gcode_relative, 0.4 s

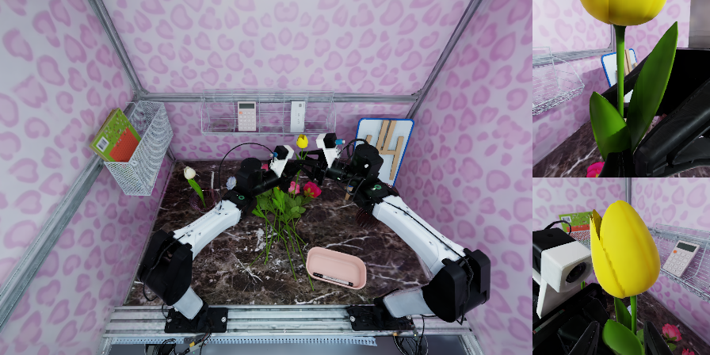R 374 -40 391, 48 88 -4, 87 -48 -6, 38. L 381 -39 352, 49 -87 1, -87 -49 1, 3. Camera -103 68 885, 63 0 -77, -1 -100 -1

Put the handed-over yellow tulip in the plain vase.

T1 G91 G1 X0.3 Y0.7 Z0.9 A-0.5 B-0.3 C-0.1 S37.1
T2 G91 G1 X0.0 Y0.0 Z0.5 A0.0 B-0.2 C-0.2 S0.0
